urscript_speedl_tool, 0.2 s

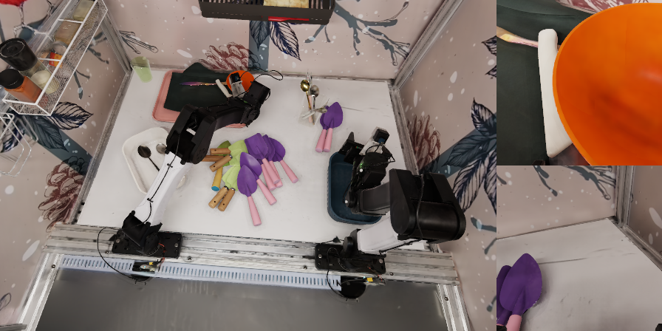R 386 720 460, 32 18 93, 94 7 -33, 88. L -47 824 718, -35 54 77, 92 3 40, 36. Camera 843, 1 89 45, 100 -1 0

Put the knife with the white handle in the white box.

speedl(in_tool([0.000, 0.000, 0.000, 0.00, 0.00, 0.00]), a=5) # right
rq_move(0) # right
speedl(in_tool([-0.001, 0.000, -0.002, 0.00, 0.00, 0.00]), a=5) # left
rq_move(151) # left
